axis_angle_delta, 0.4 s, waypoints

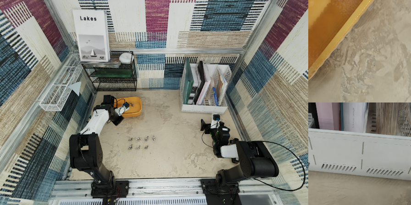R 368 -316 98, 97 -2 -26, -1 -100 4, 89. L 384 288 110, 35 -14 -92, -68 -71 -15, 4. Camera -104 64 904, 62 -1 -79, -2 -100 0

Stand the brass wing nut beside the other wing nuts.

right position: 0.0 0.0 0.0; rotation: 0.55 -0.65 -0.52 0.1
left position: -6.2 2.6 -3.6; rotation: -0.15 0.19 0.97 27.4; gripper: 0.0
